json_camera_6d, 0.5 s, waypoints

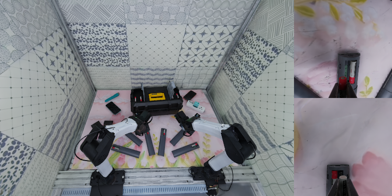R 318 219 902, 40 22 89, 68 58 -45, 9. L -23 239 878, 15 41 90, 94 -35 0, 10. Camera 877, 2 -65 -76
{"right": {"position": [0.318, 0.219, 0.902], "rotation": [0.616, -0.783, -0.089, 0.677, 0.584, -0.448], "gripper": 0.009}, "left": {"position": [-0.023, 0.239, 0.878], "rotation": [-0.316, -0.845, 0.433, 0.937, -0.350, 0.000], "gripper": 0.010}}

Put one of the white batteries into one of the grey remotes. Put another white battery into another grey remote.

{"right": {"position": [0.318, 0.225, 0.923], "rotation": [0.590, -0.800, -0.106, 0.679, 0.563, -0.471], "gripper": 0.004}, "left": {"position": [-0.008, 0.240, 0.893], "rotation": [-0.326, -0.834, 0.444, 0.924, -0.381, -0.039], "gripper": 0.005}}
